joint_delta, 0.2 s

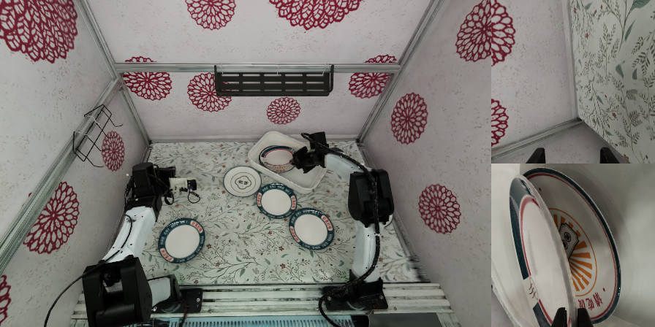R joints 8 125 95 -25 -20 68, 535 -166 87, 51 42 -75, -60 -45 -66, 5. L joints 11 72 46 -5 15 99, 386 327 201, 87 -12 -48, -48 7 -88, 37. Camera -132 63 881, 64 -1 -77, -1 -100 0

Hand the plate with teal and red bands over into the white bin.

R500518475555504503513 L501502498487474488501
